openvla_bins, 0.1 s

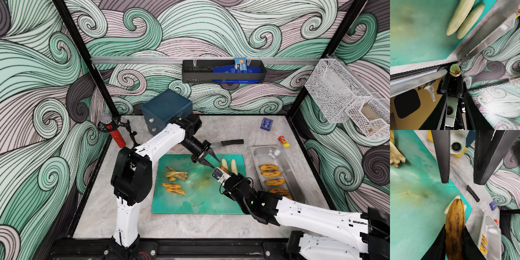R 147 198 723, -16 -26 95, 61 -78 -11, 25. L 83 138 703, 75 64 19, 65 -76 2, 28. Camera 799, 0 -65 -76

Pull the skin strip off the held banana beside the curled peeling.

128 128 128 128 128 128 65 129 127 128 130 129 127 80
